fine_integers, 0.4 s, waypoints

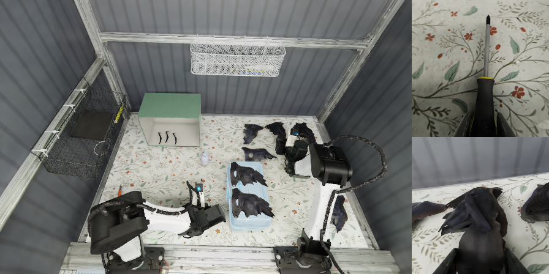R 538 -363 29, 95 1 -31, -3 -99 -13, 46. L 193 79 23, 66 -2 -75, -5 -100 -1, 25. Camera -114 58 877, 62 -1 -78, -1 -100 1
53841,-36268,2928,-24642,1541,-17924,4566,19274,7905,2279,29281,-724,11152,2463

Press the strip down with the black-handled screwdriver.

53852,-36174,2795,-24659,1373,-17920,6832,19111,7773,2068,29331,-805,10687,4974
